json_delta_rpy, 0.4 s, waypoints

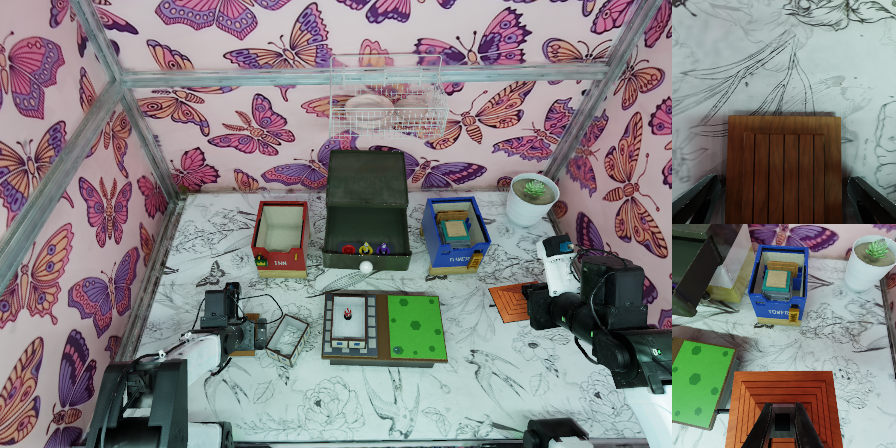R 234 -281 274, 74 10 -67, 14 -99 0, 16. L 279 309 15, 49 1 -87, 1 -100 -1, 92. Camera -123 71 906, 64 0 -77, -1 -100 -1

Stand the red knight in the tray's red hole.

{"right": {"position": {"x": 0.3, "y": 0.1, "z": 0.2}, "rotation": {"roll": 0.0, "pitch": -0.1, "yaw": 0.0}, "grip": 0.10}, "left": {"position": {"x": -15.7, "y": -16.6, "z": 58.3}, "rotation": {"roll": -0.4, "pitch": 1.9, "yaw": -6.4}, "grip": 1.00}}
